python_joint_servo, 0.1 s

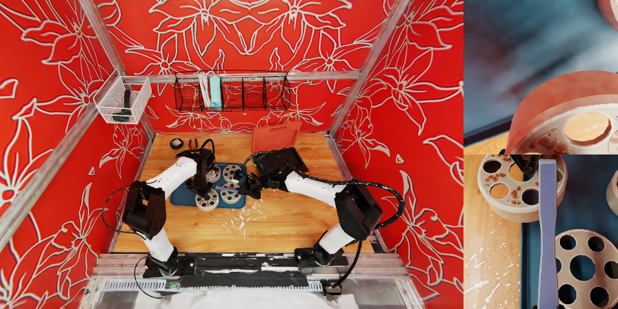R joints 38 91 57 -20 -31 -33, 257 1 118, 9 72 -68, 99 -15 -3, 12. L joints -26 99 75 -70 -2 9, 270 180 90, -3 5 -100, -57 -82 -2, 41. Camera -143 45 865, 64 -2 -77, -5 -100 -2
right.servo_j([0.659, 1.583, 1.001, -0.351, -0.544, -0.576])
right.gripper.move(0.012)
left.servo_j([-0.458, 1.730, 1.317, -1.216, -0.035, 0.156])
left.gripper.move(0.041)

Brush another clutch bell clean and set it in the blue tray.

right.servo_j([0.706, 1.515, 0.958, -0.299, -0.503, -0.506])
right.gripper.move(0.000)
left.servo_j([-0.423, 1.752, 1.393, -1.214, -0.007, 0.209])
left.gripper.move(0.020)
